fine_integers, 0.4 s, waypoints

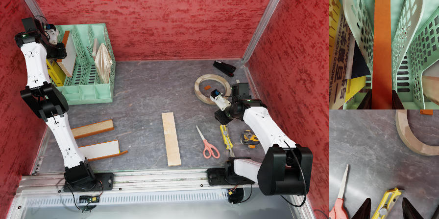R 261 -291 111, 42 12 -90, 53 -84 13, 40. L 565 465 230, 63 1 -78, 3 -100 1, 22. Camera -164 -1 848, 53 -3 -85, -4 -100 1
26148,-29064,11129,29248,8924,6954,3970,56454,46477,23038,-29608,-512,-10440,2190

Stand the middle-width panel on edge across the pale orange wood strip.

25570,-23076,12327,28245,11312,7723,3994,56020,46641,16722,-29875,-770,-9234,0
